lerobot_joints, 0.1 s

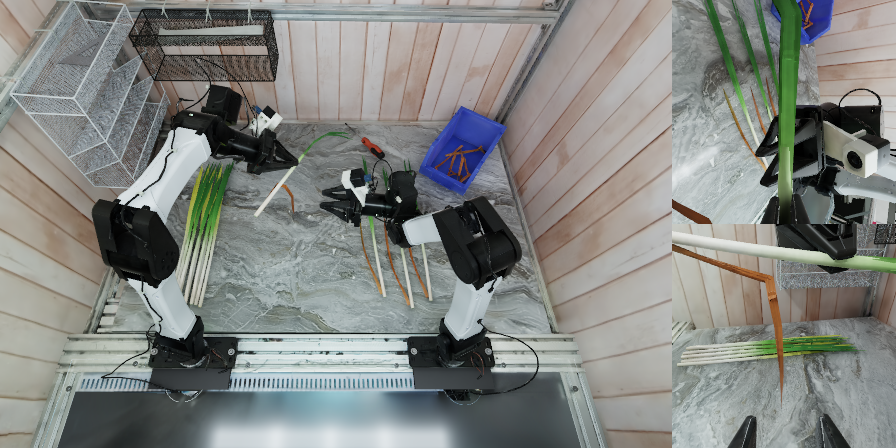R joints 24 106 43 61 -58 -2, 329 -9 172, 15 99 -2, 99 -15 -3, 32. L joints -14 106 100 -57 55 -21, 378 69 253, 6 -85 -52, -16 -52 84, 8. Camera -140 -26 895, 48 -1 -88, 0 -100 1
{"right_j1.pos": 23.8, "right_j2.pos": 106.3, "right_j3.pos": 42.8, "right_j4.pos": 60.7, "right_j5.pos": -58.4, "right_j6.pos": -2.0, "right_grip.pos": 33, "left_j1.pos": -13.5, "left_j2.pos": 106.1, "left_j3.pos": 100.2, "left_j4.pos": -56.9, "left_j5.pos": 54.9, "left_j6.pos": -21.1, "left_grip.pos": 8}

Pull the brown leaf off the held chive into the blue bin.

{"right_j1.pos": 24.2, "right_j2.pos": 107.8, "right_j3.pos": 44.1, "right_j4.pos": 62.7, "right_j5.pos": -59.7, "right_j6.pos": -0.9, "right_grip.pos": 33, "left_j1.pos": -13.8, "left_j2.pos": 105.4, "left_j3.pos": 103.1, "left_j4.pos": -57.8, "left_j5.pos": 59.7, "left_j6.pos": -19.0, "left_grip.pos": 6}
